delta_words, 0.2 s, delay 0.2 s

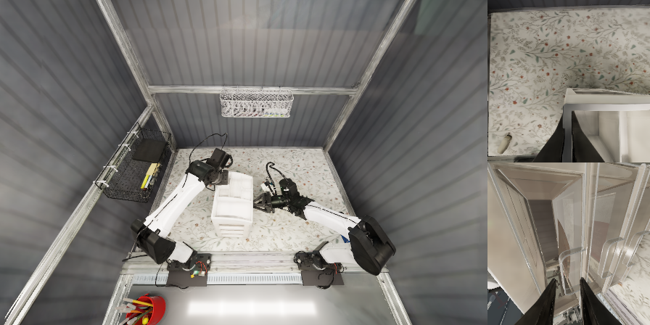R 49 727 321, -94 35 2, 34 94 -5, 31. L -121 648 421, 1 88 48, 100 1 -4, 9. Camera 894, 0 78 63, 100 0 0

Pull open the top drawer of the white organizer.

R left 1 away 1 close 1 L right 0 tipright 1 close 9
